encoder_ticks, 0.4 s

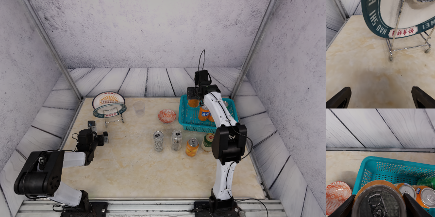R joints 8 115 112 -43 5 4, 547 -250 235, 71 0 -71, 0 -100 0, 66. L joints 0 88 24 34 -7 0, 384 329 70, 86 12 -50, 11 -99 -6, 88. Camera -140 -64 884, 66 0 -75, 0 -100 -1
2136,3353,3319,1562,2102,2099,66,2054,3051,2325,2432,1971,2043,88

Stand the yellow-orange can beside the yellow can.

2137,3130,3085,1621,2112,2106,25,2054,3051,2325,2432,1971,2043,88
